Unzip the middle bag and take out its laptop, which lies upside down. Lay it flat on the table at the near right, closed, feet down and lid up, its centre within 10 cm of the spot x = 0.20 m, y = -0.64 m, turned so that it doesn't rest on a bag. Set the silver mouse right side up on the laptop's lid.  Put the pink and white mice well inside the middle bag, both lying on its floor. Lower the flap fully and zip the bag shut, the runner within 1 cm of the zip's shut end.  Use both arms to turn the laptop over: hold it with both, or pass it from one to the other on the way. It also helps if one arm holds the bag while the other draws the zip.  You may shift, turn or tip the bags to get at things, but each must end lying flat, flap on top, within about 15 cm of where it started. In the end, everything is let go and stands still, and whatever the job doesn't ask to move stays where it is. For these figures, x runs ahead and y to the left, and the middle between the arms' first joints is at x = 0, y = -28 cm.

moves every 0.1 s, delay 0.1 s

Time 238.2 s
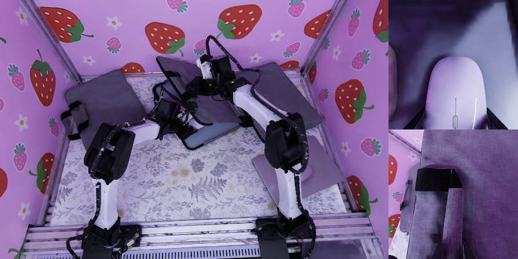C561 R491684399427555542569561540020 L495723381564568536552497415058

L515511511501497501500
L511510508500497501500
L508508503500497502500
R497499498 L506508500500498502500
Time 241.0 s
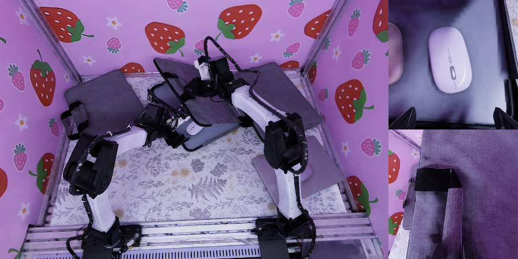C561 R489684397426554540567562540020 L483717369561571536554497416081

R505500504 L473480497503499497500
R504500503 L473481498503498497500
R503499502 L473482497503498498500
R502499502 L474481496503498498500
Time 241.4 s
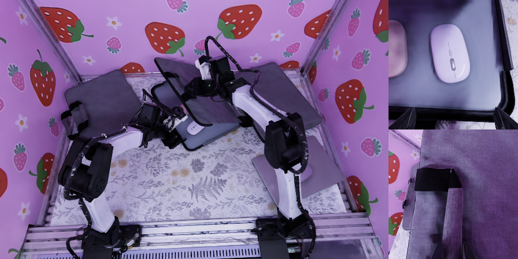C561 R490684398426554540567562540020 L481715367562570536553496415081

L475481498503498498500
L477483499503498497500
L479486500503498497500
L480487500503498497500
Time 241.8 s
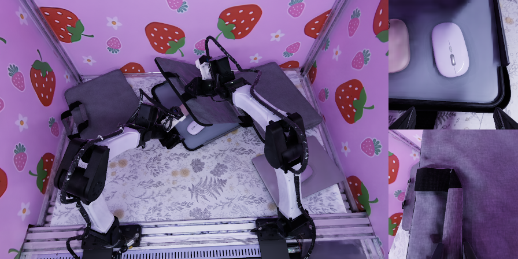C561 R490684398426554540568562540020 L479714367562570536553497415081

L481486501503498498500
L481485502504498498500
L484486503504498498500
L492490501503499498500
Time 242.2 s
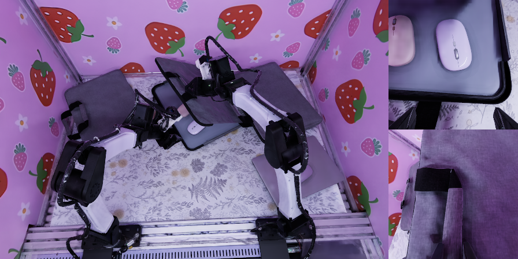C561 R490684398427555541568561540020 L476712366562569537554497416081

L498496500
hold
hold
hold
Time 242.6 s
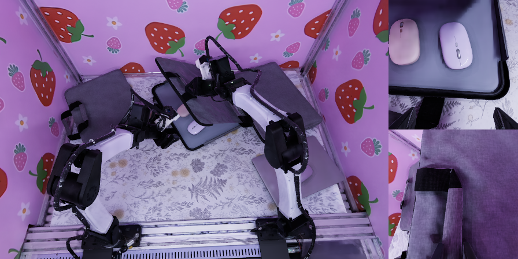C561 R491684398427555541568561540020 L474711366563568538554497416081

hold
hold
hold
hold
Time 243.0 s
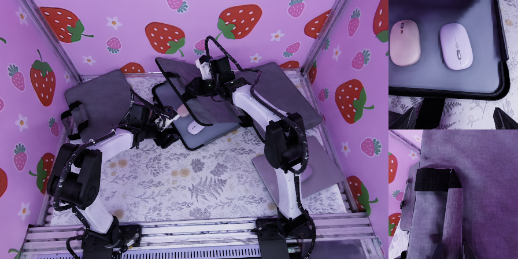C561 R491684398427555541568561540020 L475710366563568539554498416081

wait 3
R496504498501500498490 L495500503499500501500
R494509497503500496490 L490499507498499502500
R487522493506500489490 L482496514497499503495
R481535489510500483490 L478493519497499504495
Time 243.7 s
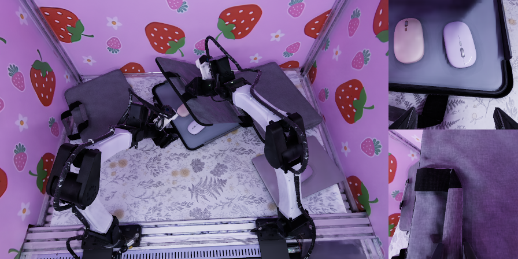C561 R491684398428555542569560540020 L472710368562568539555498417080

R477550486512499478490 L475493522496500505490
R476558486514498475490 L474499518494500506493
R481561489514499475490 L474503515492501506491
R485563492515500474490 L475504513491501506494
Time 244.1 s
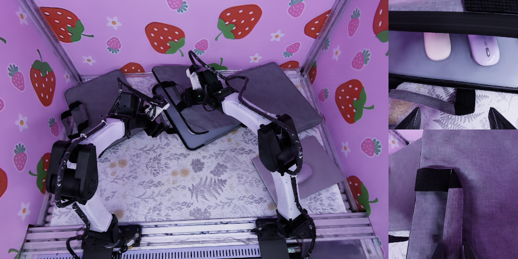C561 R485695395439563548579540546020 L463705376558570542558501419069

R491557495514500477490 L475502513491501506492
R495550497512500479490 L475501513491501505495
R499542499511500483490 L475502513491501505492
R500538498510500484490 L474503513491500505495
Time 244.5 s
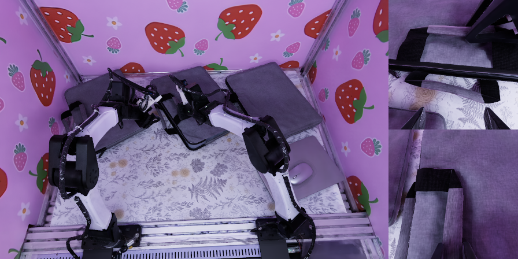C561 R481711392453568555584517551020 L454703383553574541560501420060

R501532498508501488490 L475503512491500505492
R500526499506501490490 L474503512491500506495
R500518498504501494490 L474503512491500506492
R500513498503501497490 L473503512491500506494
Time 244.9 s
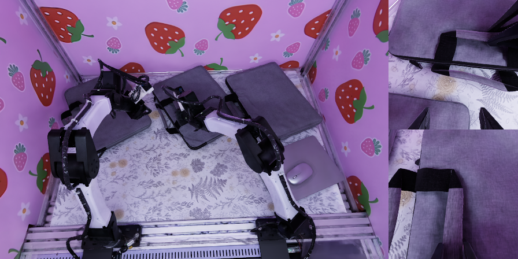C561 R482718393460569560585504553020 L446700390550577539561501421050

R500510497502501498508 L472505511490500506492
R499510497 L471506511490499507495
R499509497501501499514 L473507509490499507494
R499509497501501499511 L476508506490499506500
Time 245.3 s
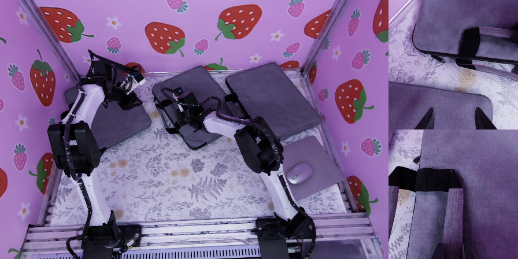C561 R481718393461569561585501553022 L436698398546580538563501422041

R500510495499501499515 L485509499490500505500
R502514491496500498508 L492511494491501503500
R502503489494500498505 L497512491492501502500
R501487491495499498500 L499512492493501502500
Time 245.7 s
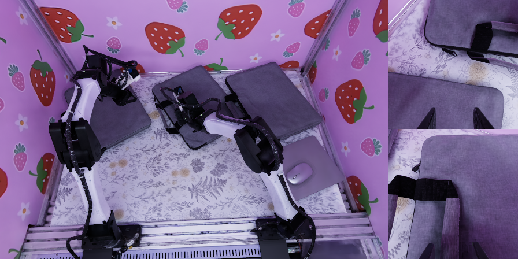C561 R481717394461565565586500552039 L432697400543583536563501422039

R500469492495499498500 L499511495494500502500
R499451493496499499500 L499510496495500502500
R500443494496499502500 L501511499496500501500
R503443491495499503500 L504510502
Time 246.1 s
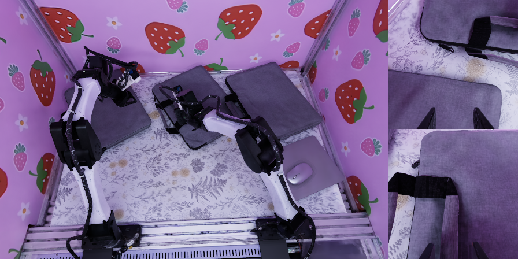C561 R482714394463569563585499552039 L431699399543585532563498422039

R512456485487498506500 L511512511
R519469480480496509500 L518515518
R527479475472495512500 L522519522
R532481473468495514500 L526522523
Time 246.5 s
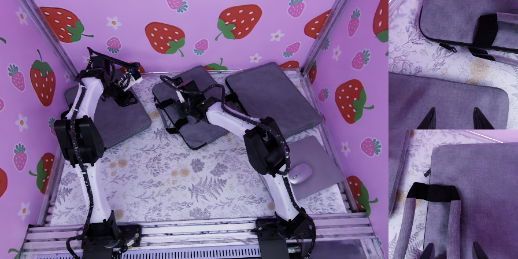C561 R484705393459572556584506554039 L433703402542585531563497422039

R526482473469495515495 L524523522
R518482471472494515495 L520523522
R509487472477494513486 L515526518
R504493476480495511488 L513529516502498500500
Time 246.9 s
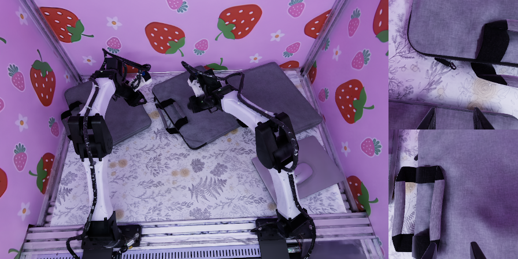C561 R495705392451579537582527550032 L439712408542586529562496421039

R500499480484495509480 L511526513502498500500
R500504485486496508486 L510524510
R501510487486497507483 L507517506
R504515490486498505490 L505512503
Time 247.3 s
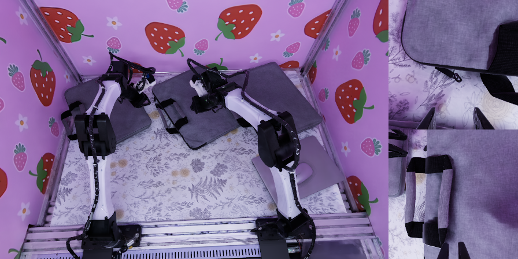C561 R495705389444579527578538550006 L442719411542586530562497422039

R503511490488498504500 L504507502
R500503489491498503500 L504506501
R498496489493498503500 L504506501
R497494490494499503500 L504506500
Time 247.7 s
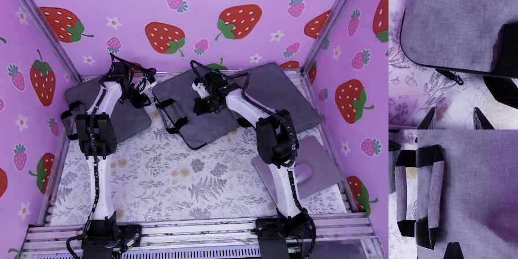C561 R497710389443579522577542547000 L442720412542586531562498422039

R498494490494499503500 L504505500
R498494490494499503500 L503503500
R499494491494499502500
R500495494496500501500
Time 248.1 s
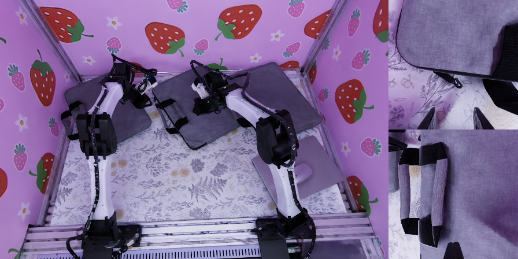C561 R496710387442579520576544547000 L443721412542586531563497422039

R501497496
R501500497
R501500498
R501500500
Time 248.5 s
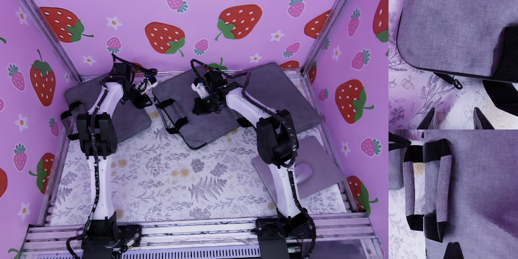C561 R496709386441579517576546546000 L443721412542585531563498422039

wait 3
R501504502 L501507502500499500500
R501509503 L503515505500498501500
R502516504500499500500 L506520504498497501500
R502524506 L510521502497497501500
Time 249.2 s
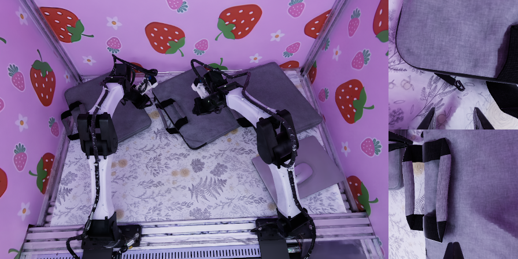C561 R496709386441579517576547545000 L443724412541586531564497423039

R502531506 L513512504
R502538506 L512505506
R501537504499497499500 L506496508501499500500
R500532504500497499500 L503492506501500499500
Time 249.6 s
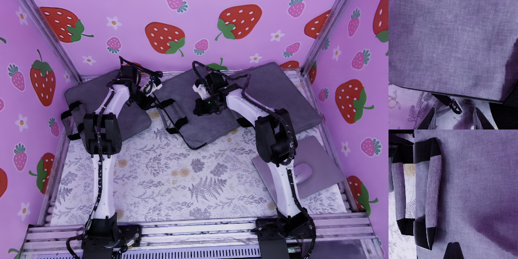C561 R497714388441579517576547545000 L447727414540586531565497424039

R499523503 L501492502
R499516502 L501493502
R499513501 L501493500
R500514500 L502494500
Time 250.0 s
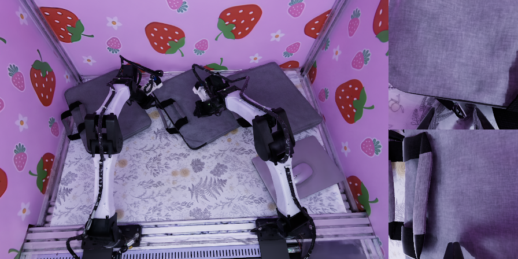C561 R497717389441579517576546546000 L447727415540586531565497424039

R500514499 L502494501
R500513499 L502494501
R500509499 L501494501
R500505499 L501495501
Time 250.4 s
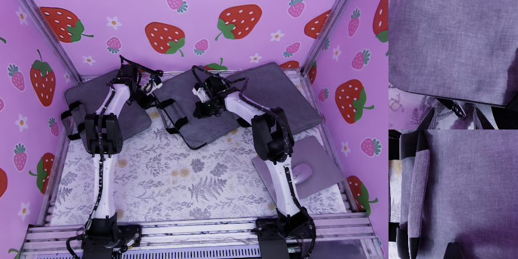C561 R497719389441579517575546547000 L447727415540586531565497424039

R501505498 L501497500
R501505498 L502497500
R501505498 L502497500
R501505498 L501497501
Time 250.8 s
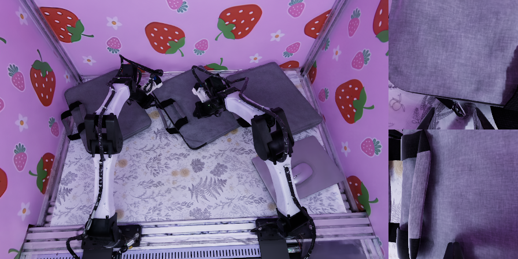C561 R497719390440578517575547548000 L447726415541586531565497424039

R502505498 L500498501
R502505498 L500498501
R501504498
R501505498
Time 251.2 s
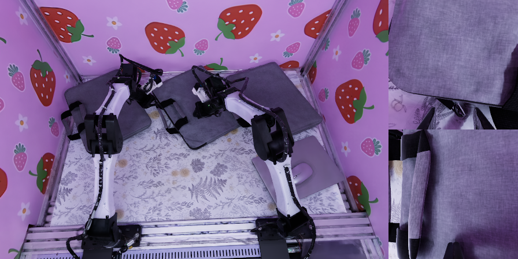C561 R497719390440578517575547548000 L447726415541586532564497424039

R502504498
R502504499 L500500500500500500469
R502504499 L500500500500500500469
R501504498 L500500500500500500484
R501504498
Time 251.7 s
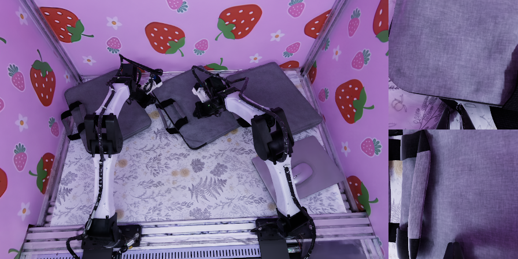C561 R497719390440578517575547548000 L447726415541586532565497424011

R501504498
R502504499
R501503499 L500500500500500500505
R501503498
R501503498
R501503498
R501503498
R501503498
R501503499
R501503499
R501503498
R501503499
R501503499
R501503499
R501502499
R514531484490502492500
R526559469482503484500
R539582451473503476500
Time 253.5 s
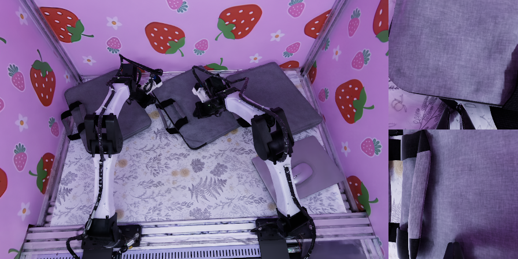C561 R497719390440578517574547548000 L447726415541586532565497424011

R553605432465504468500
R552601435466504469500
R552596436467504470500
R551593439469504471500 L506496495
R549592442470504471500 L511493490
R548592442470504471500 L514493484
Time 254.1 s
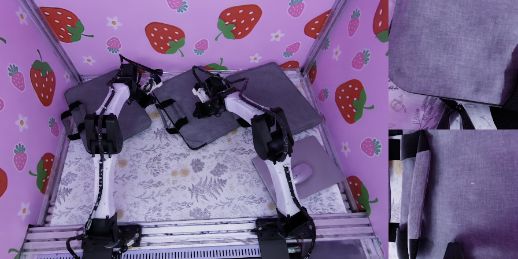C561 R497720390440578516574547548000 L447726415541585532565497424011

R549592442470504471500 L517493479500501499500
R549592442470504471500 L519493476
R550592442470504471500 L520493475500504499500
R545586447473504473500 L520493474500504500500
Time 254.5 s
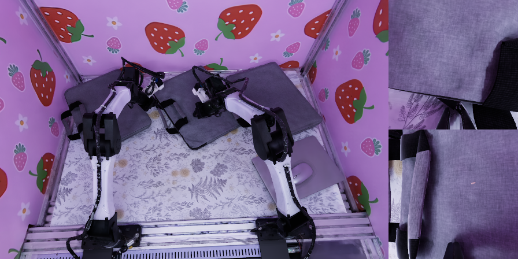C561 R497720390440578516574547548000 L450726411541585533565498424011

R541579453475504476500 L520493473499504500500
R537572458478504478500 L521493472499504499500
R533566464480504480500 L521494472499505499500
R529561467482503482500 L522493471499505499500
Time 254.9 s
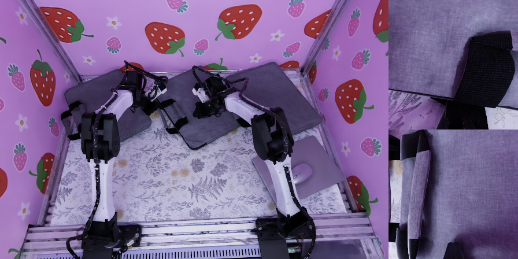C561 R497720390440578516574547548000 L453726406541585533565499424011

R526558471483503483500 L523493470499506499500
R524554475485503485500 L524493468499507500500
R522548479487503486500 L525493468499507500500
R520545481488503487500 L526493466498508500500
